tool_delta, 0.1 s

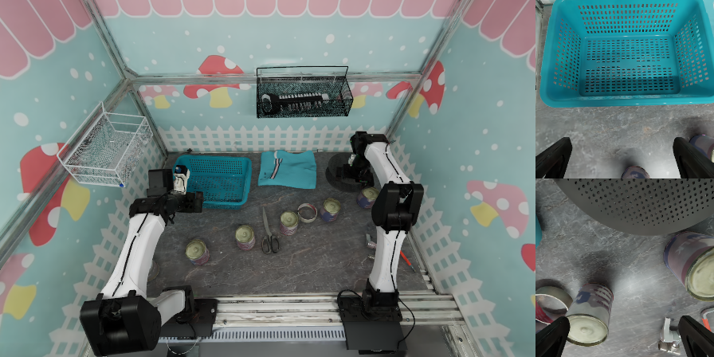R 345 749 552, 0 100 0, 98 0 -18, 92. L -275 672 432, 5 79 62, 100 0 -8, 93. Camera 881, 1 79 62, 100 -1 0

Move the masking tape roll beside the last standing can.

R481471487497501512501 L500500500500500500501
